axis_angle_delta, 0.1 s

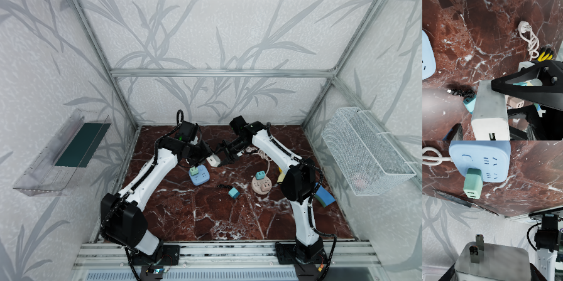R 354 41 182, -22 73 -64, -90 -40 -15, 55. L 345 83 221, 31 -55 -78, 30 -72 63, 54. Camera -80 77 864, 63 -1 -78, -1 -100 1

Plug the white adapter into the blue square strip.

right position: 0.1 0.0 -0.2; rotation: -0.08 -0.93 0.35 0.4; gripper: 3.9
left position: 0.7 -0.6 -1.4; rotation: 0.37 0.92 -0.10 1.3; gripper: 5.4
